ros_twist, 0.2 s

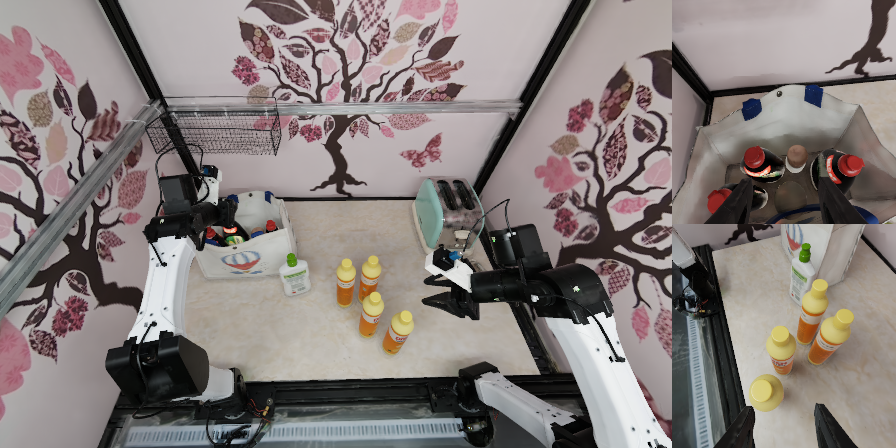R 149 -158 323, 25 72 -65, 94 -34 -1, 44. L 421 340 313, 81 -10 -58, -12 -99 -1, 44. Camera -107 49 856, 64 -2 -76, -3 -100 0

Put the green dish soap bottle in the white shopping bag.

right_twist: {linear: {x: 0.000, y: 0.000, z: 0.000}, angular: {x: 0.00, y: 0.00, z: 0.00}}
right_gripper: {position: 0.045}
left_twist: {linear: {x: -0.023, y: -0.015, z: 0.005}, angular: {x: 0.00, y: -0.04, z: 0.00}}
left_gripper: {position: 0.045}
